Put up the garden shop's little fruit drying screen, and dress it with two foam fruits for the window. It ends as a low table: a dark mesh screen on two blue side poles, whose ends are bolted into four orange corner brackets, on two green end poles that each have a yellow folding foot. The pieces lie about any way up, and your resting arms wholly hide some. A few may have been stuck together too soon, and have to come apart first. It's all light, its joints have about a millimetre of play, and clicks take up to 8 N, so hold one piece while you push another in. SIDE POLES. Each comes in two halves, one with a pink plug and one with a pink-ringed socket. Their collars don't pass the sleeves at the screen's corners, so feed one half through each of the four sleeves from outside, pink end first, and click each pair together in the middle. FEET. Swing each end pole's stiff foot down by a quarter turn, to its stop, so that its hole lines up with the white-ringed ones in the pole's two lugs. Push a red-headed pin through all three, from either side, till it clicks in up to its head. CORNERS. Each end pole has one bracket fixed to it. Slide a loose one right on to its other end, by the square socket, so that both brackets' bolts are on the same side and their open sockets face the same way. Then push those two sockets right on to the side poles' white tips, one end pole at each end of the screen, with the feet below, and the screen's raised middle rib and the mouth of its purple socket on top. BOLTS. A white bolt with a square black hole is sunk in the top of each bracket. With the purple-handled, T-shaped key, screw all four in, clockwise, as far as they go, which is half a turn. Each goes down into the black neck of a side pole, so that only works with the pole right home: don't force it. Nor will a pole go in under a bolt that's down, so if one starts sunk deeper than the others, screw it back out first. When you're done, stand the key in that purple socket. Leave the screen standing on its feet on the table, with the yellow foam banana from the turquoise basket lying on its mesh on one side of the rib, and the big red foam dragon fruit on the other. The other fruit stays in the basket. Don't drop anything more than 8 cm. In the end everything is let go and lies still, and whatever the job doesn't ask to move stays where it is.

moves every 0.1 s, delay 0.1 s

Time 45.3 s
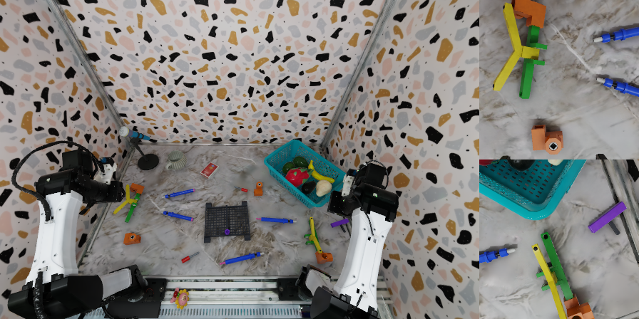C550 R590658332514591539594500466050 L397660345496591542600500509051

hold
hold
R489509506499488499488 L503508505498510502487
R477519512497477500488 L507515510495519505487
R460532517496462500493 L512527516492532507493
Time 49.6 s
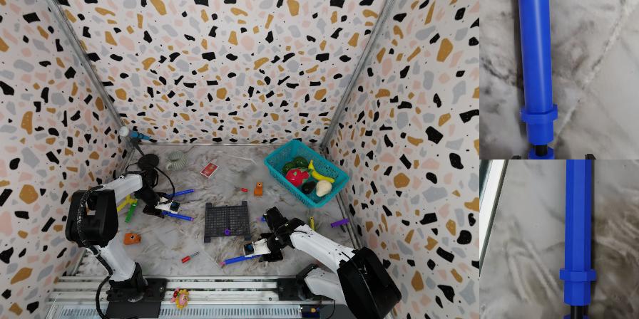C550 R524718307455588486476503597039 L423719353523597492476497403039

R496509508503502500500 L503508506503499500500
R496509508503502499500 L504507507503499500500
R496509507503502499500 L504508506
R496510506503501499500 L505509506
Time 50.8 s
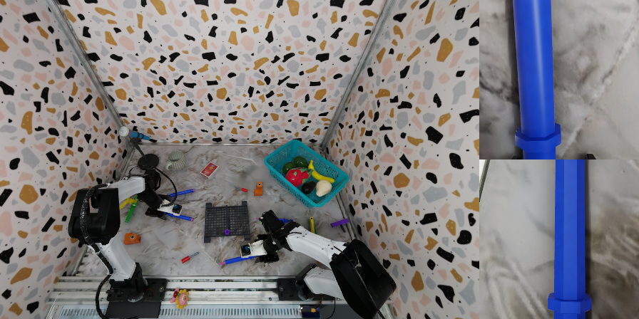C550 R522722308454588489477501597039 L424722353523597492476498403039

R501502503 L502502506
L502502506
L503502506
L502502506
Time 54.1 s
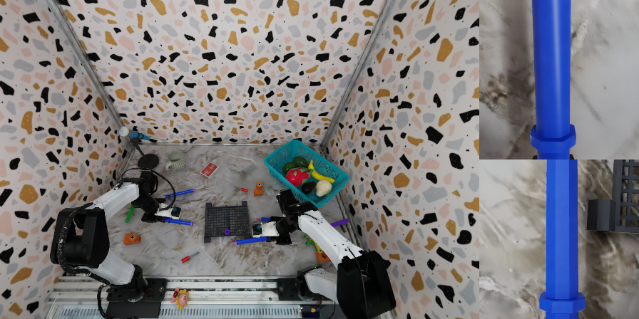C550 R535706322457590494487500599016 L427710341523597495487498401015

R529502516 L503495471501490500490
R530504515501498501490 L504498474502490500490
R533506513501498501490 L505502475503489500490
R531506511501499502490 L504504476503490500490
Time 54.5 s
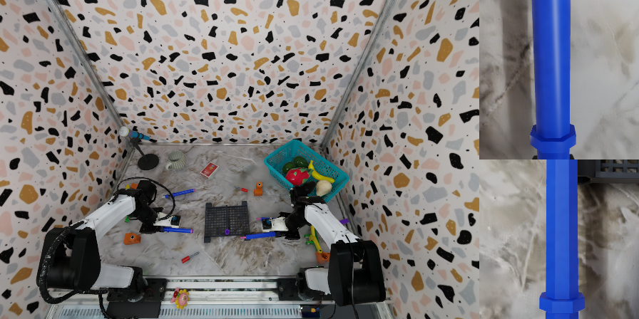C550 R548709327457590495493502600016 L428712327523597495496496400015

R528509508501498502490 L505507483503491500490
R524509506501497503490 L506508493504492500490
R522510506501498503490 L506510497504494499490
R518509506502498503490 L505507499504494499490
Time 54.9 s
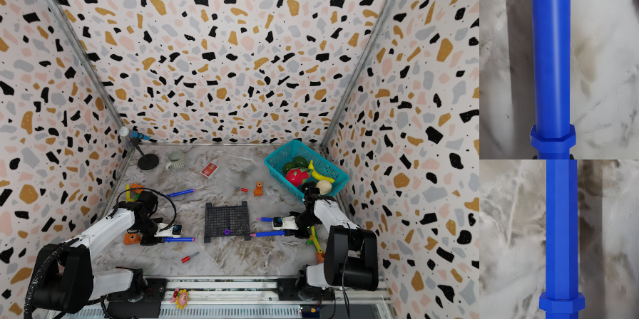C550 R555713329456590495495503600016 L430716321523597495502494400015

R511505505503497502490 L503502504505496499490
R504505504502497502490 L504501507505497499490
R499507502501497502490 L505501508505498499490
R497510500 L505502507505499499490
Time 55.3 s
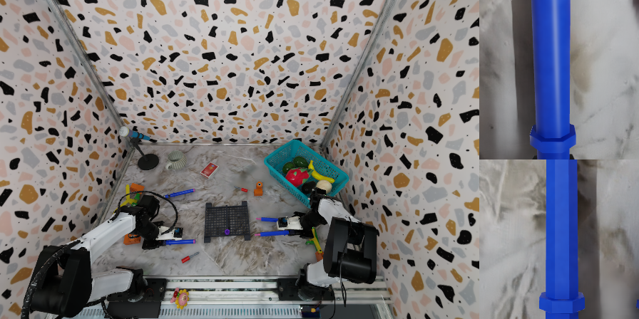C550 R558716330456590497493500600016 L431718320523597497505495400015

R497510499 L504503506504499499490
R496510498 L504503507504499499490
R496509499 L504502507504499500490
R496509498 L504503506503499500490
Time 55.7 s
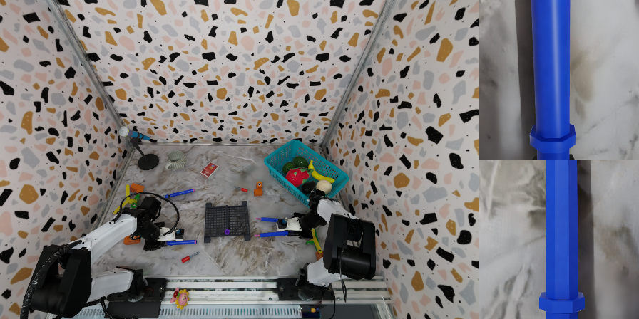C550 R558719330456590497493500600016 L432720320523597497505496400015

R496507498 L503502506503499500490
R496504498 L501500506503499500490
R497502498 L501499506503499500490
R496501498 L501498506503500500490
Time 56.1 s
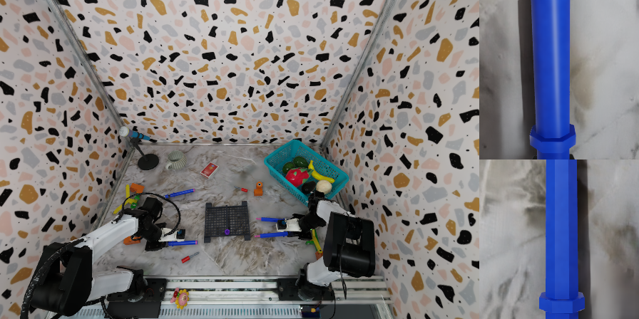C550 R559720331456590498493499600016 L432720320523597497506496400015

R496501497498500503490 L500498505
R496500497 L500498505
R496499498 L500498505
R497499498 L500498504
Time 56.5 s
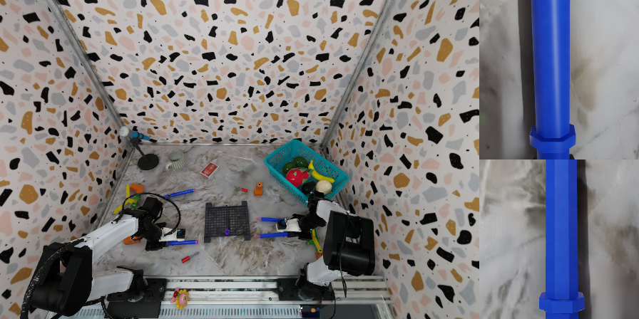C550 R558720330455589497493500600016 L432720321523597498506497400015

R498499498 L500498503
R498499498 L500498503
R499499498 L500498502
L500498502
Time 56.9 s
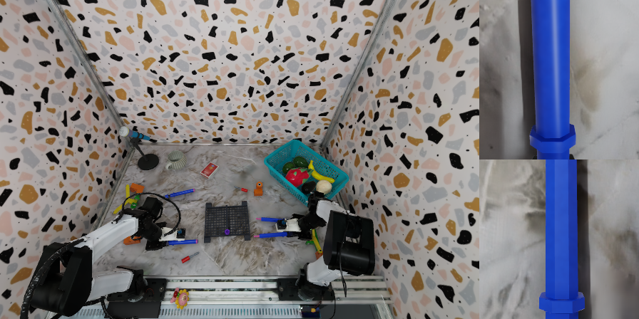C550 R558720330454589497493500600016 L432720321523597499505497400015

L499498502
L499499502
hold
hold
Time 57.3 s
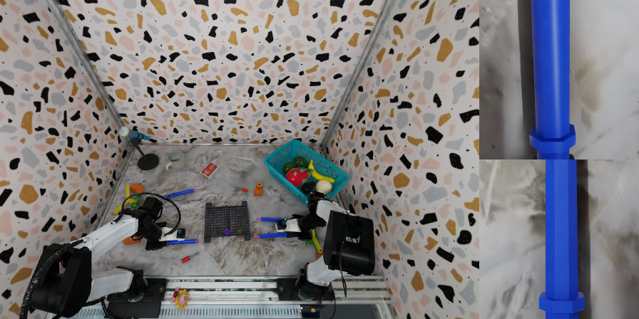C550 R557720329453588495492501600016 L432720321523597499505498400015

hold
R495501501 L503499502
R489501501 L507499503501499500490
R490501501 L507499503
R490501503 L508499504
R492499505502503499490 L507500504
R491499506503503499490 L508500504
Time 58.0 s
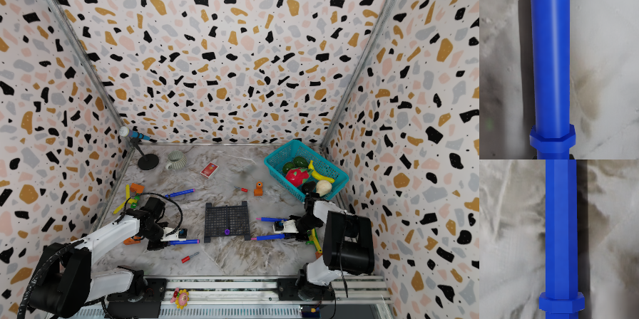C550 R554721328453588493491504600016 L434720321523597500505498400015

R493498506503503499490 L506500504
R493498507504503499490 L506500504
R492498508504502499490 L506500503
R493498507504502499490 L506500503
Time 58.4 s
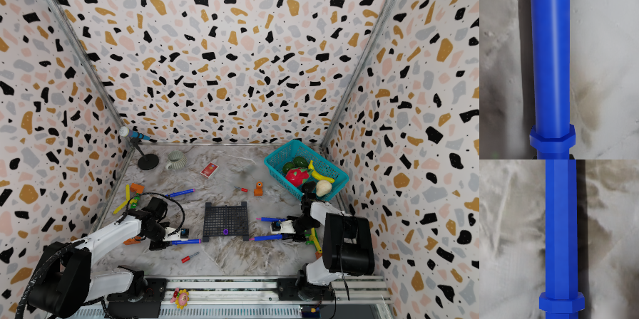C550 R551721328454588493492504600016 L436720321523597500505499400015

R494498507503502500490 L505500504
R496498507503502500490 L505501504
R497498507503502500490 L504500504
R498498507504502500490 L503500504
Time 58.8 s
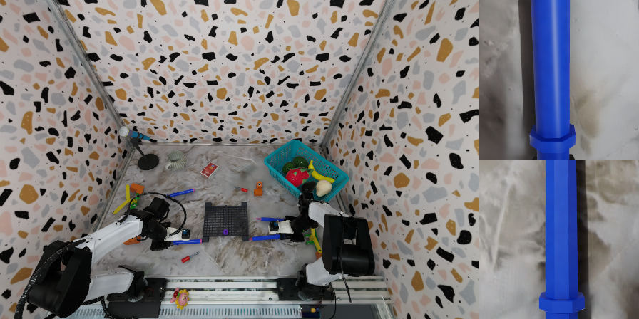C550 R550721328454588493492504600016 L437720321523597500506498400015

R499498507504502500490 L502500504
R499498506504501499490 L502500504
R499497507504501499490 L502500504
R500498506503501499490 L502499503
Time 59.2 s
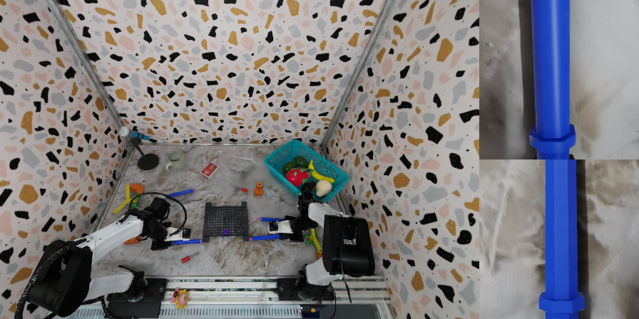C550 R550721329454589495493502600016 L437720322523597500506499400015

R500499504 L502499502
R501500502
hold
hold
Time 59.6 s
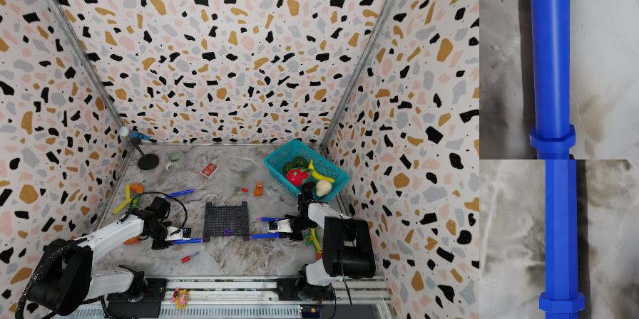C550 R550721330454589496494501600016 L437720322523597500506499400015

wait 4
R498501499 L500500501
R495502498 L500500502499501500490
R494502498 L502501502
R495502499 L503501501
R494501500 L506501500
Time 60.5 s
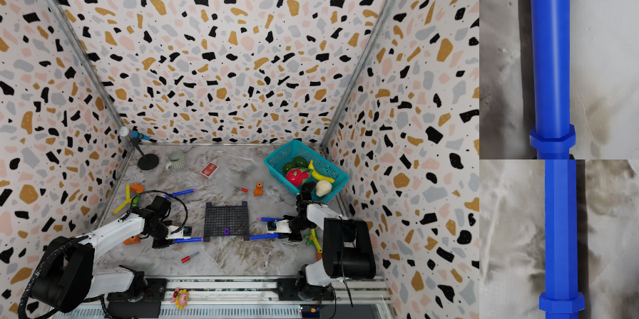C550 R548721329454589496493501600016 L438720323523597500506499400015

R493501500 L508500499
R494501500 L506500500
R494501499499502501490 L507499500
R494501499 L507500500
